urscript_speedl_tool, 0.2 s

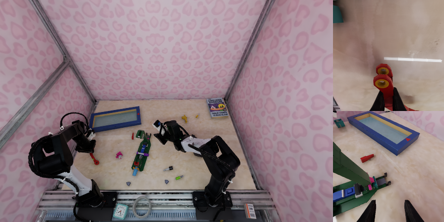R -73 780 469, -69 51 51, 57 -5 82, 41. L -503 852 377, 0 100 -5, 100 1 6, 12. Camera 884, -1 77 64, 100 2 0

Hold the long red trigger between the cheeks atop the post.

speedl(in_tool([0.000, 0.000, 0.000, 0.00, 0.00, 0.00]), a=5) # right
rq_move(142) # right
speedl(in_tool([0.000, 0.007, 0.026, 0.00, 0.00, 0.00]), a=5) # left
rq_move(255) # left
